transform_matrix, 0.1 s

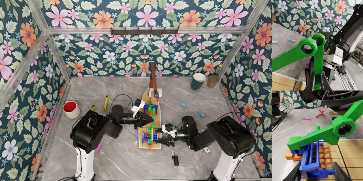R 245 -51 59, 7 96 -26, 100 -7 0, 55. L 298 -13 153, -6 -100 1, -87 6 49, 11. Camera -107 72 900, 63 -1 -78, -1 -100 0
right matrix: 0.020 0.997 0.071 0.245 0.255 -0.074 0.964 -0.051 0.967 -0.001 -0.256 0.059; gripper: 0.055
left matrix: 0.486 -0.872 -0.056 0.298 -0.014 0.056 -0.998 -0.013 0.874 0.486 0.015 0.153; gripper: 0.011

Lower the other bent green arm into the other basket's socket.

right gripper: 0.043
left gripper: 0.025
